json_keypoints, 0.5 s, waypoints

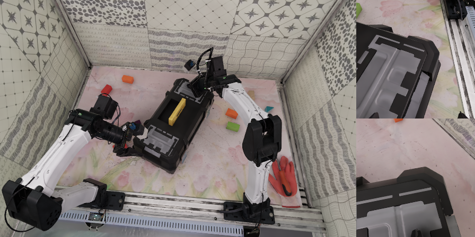R 487 -27 198, 42 61 -67, 82 -57 -1, 0. L 165 133 230, -4 -78 -62, -100 4 2, 67. Camera -121 -6 934, 51 2 -86, 8 -100 2
{"right": {"points": [436.2, -100.5, 278.7, 478.5, -21.7, 198.0, 494.9, -33.2, 197.9]}, "left": {"points": [170.2, 227.4, 304.0, 121.4, 135.1, 230.5, 208.8, 131.6, 229.0]}}

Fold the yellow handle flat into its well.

{"right": {"points": [435.5, -111.9, 267.8, 475.5, -33.8, 185.4, 492.0, -45.2, 185.0]}, "left": {"points": [170.2, 227.3, 303.6, 121.2, 134.9, 230.0, 209.2, 131.1, 228.9]}}
